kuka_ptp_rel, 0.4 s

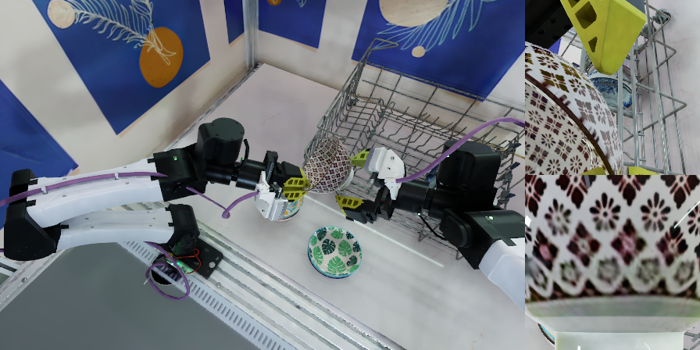R joints 37 78 57 -11 -49 -41, 226 18 252, 0 94 -34, 96 10 28, 75. L joints -36 35 27 -7 26 69, 180 85 235, 44 -86 -25, -53 -3 -85, 5. Camera -119 -10 707, 48 31 -82, 54 -84 -1

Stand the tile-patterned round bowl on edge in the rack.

R: PTP_REL {A1 -0.13, A2 0.01, A3 0.01, A4 -0.07, A5 0.40, A6 0.10}
R: GRIP(2.3)
L: PTP_REL {A1 0.02, A2 -0.07, A3 0.01, A4 -0.16, A5 -0.12, A6 -0.01}
L: GRIP(0.0)
